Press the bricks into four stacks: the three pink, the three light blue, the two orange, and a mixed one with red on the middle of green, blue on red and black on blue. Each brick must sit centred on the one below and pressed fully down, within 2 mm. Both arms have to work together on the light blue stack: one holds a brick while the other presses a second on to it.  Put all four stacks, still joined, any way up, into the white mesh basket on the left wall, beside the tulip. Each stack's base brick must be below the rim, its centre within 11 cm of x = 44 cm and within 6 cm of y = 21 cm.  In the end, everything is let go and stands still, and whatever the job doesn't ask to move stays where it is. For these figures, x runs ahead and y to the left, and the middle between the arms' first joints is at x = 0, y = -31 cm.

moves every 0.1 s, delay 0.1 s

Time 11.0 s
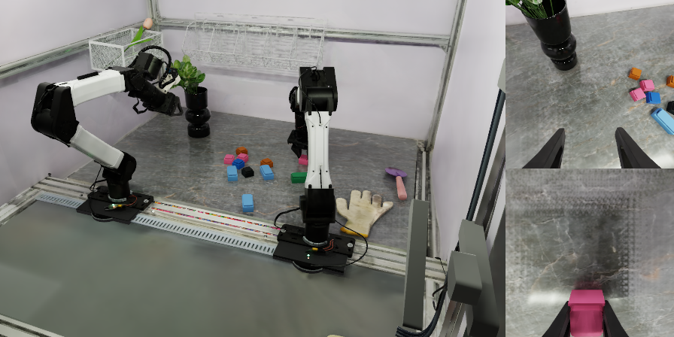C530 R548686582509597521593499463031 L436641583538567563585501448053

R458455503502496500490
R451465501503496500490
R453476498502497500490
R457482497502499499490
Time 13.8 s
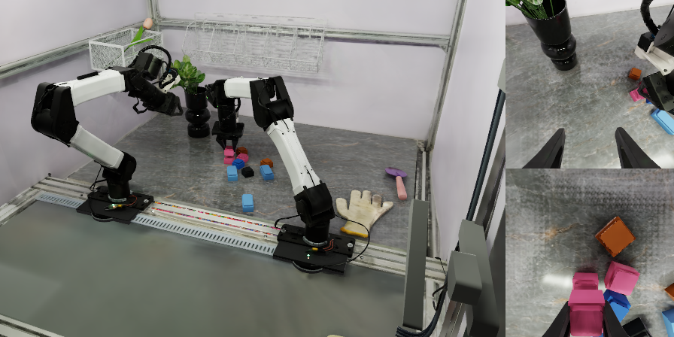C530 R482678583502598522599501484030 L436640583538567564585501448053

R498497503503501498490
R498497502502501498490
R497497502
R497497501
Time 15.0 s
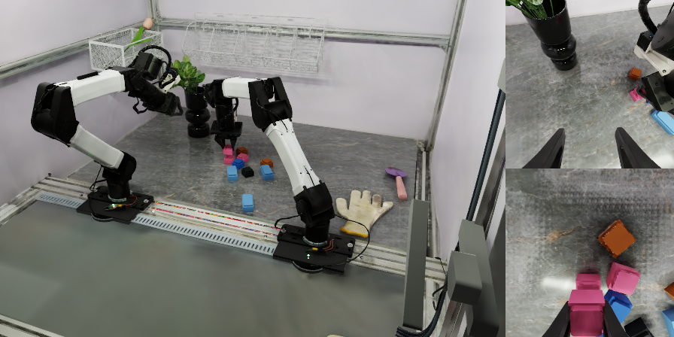C530 R481677584505597524599499483030 L436640583538567564585501448053

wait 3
R503500500
R506501500
R505501499
R504501499
R503498500
R502496501
R502497501
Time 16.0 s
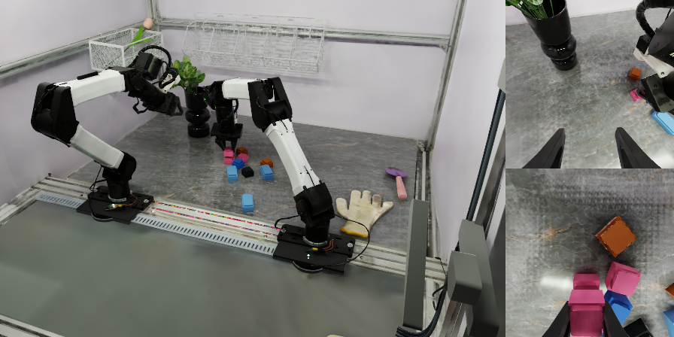C530 R482679583505597523599499483030 L436640583538567564585501448053

R502497501
R502496501
R501494501
R499492501
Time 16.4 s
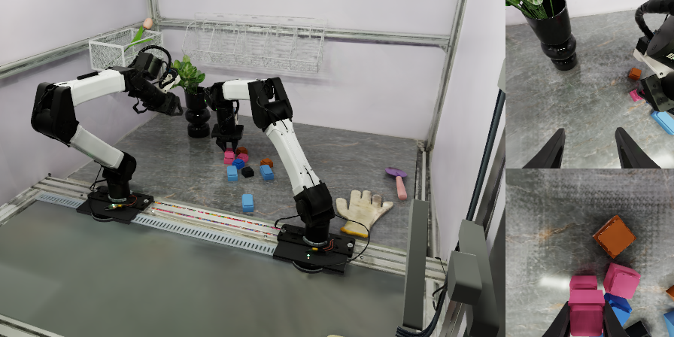C530 R483680583506597522599498483030 L436640583538567564585501448053

R498491501
R498491501
R498494500
R499497500
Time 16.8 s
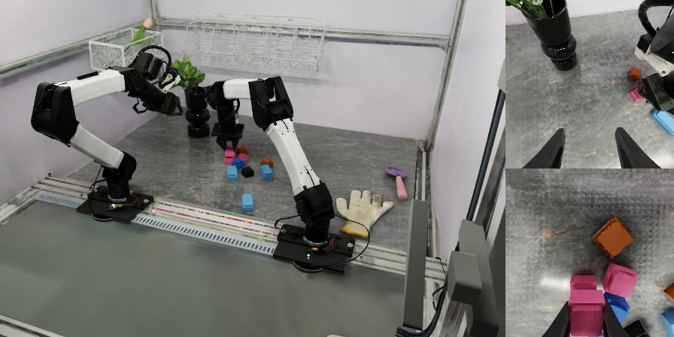C530 R483678583505597524599499483031 L436640583538567564585501448053

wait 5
R497501498
R494500498
R494500498
R496500499
R496500499
R496501499
R497501499
R497501498
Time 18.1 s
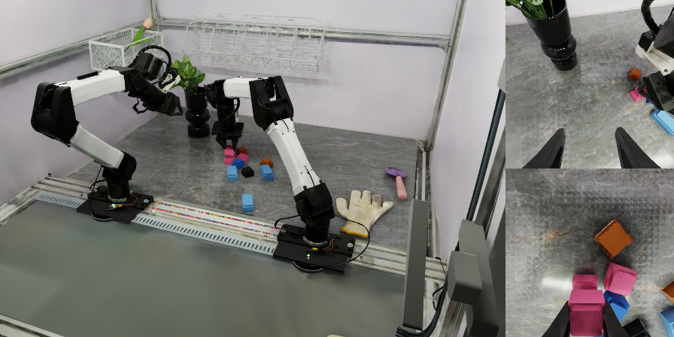C530 R482677584504597524599500484031 L436640583538567564585501448053

R497502498
R498503498
R499503498
R500505499
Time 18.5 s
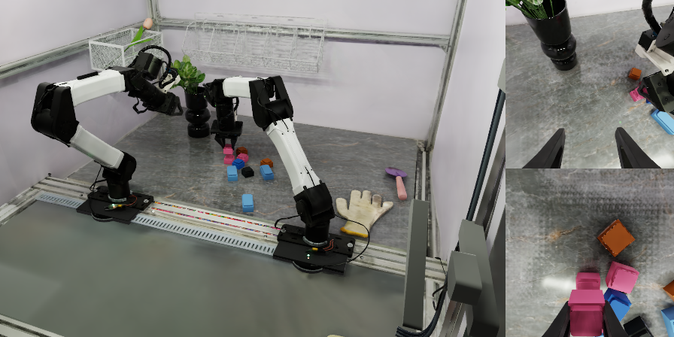C530 R481676584504597525599501484031 L436640583538567564585501448053

R501506499
R501506499
R501505500
R501505500
R501505500
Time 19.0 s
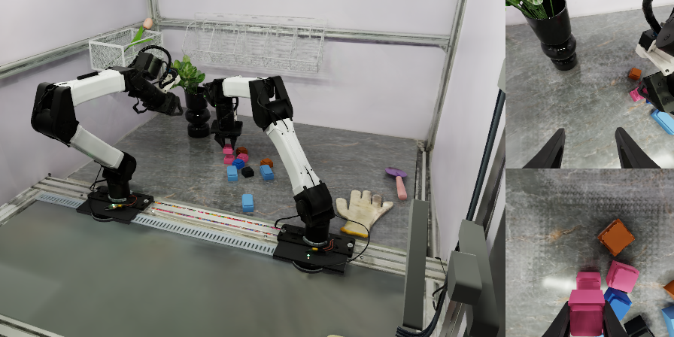C530 R481676583504597525599500483031 L436640583538567564585501448053

R501503500
hold
hold
hold
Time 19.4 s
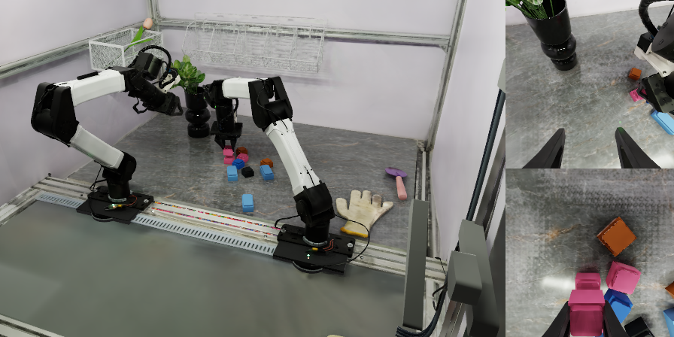C530 R481678583504597524599500483031 L436640583538567564585501448053

R503500501
R505501502
R505501502
R504501502
R503501501
R503501501
R503501501
R503501501
R503501501
R502499502
R502498502
R501497502
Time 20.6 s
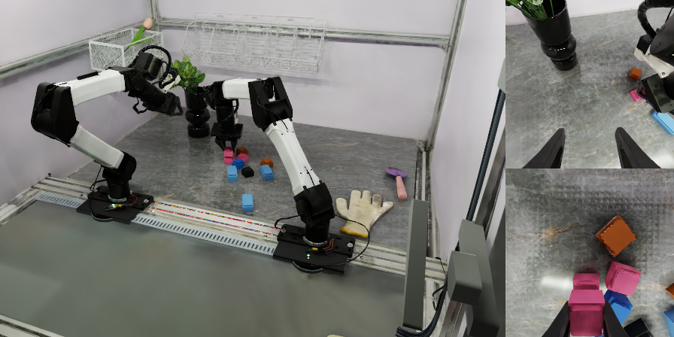C530 R482679583505597523599499484031 L436640583538567564585501448053

R500497501
R500497500
R499497500
R497499499
R495500498
R495501498
R497503499
R498504499
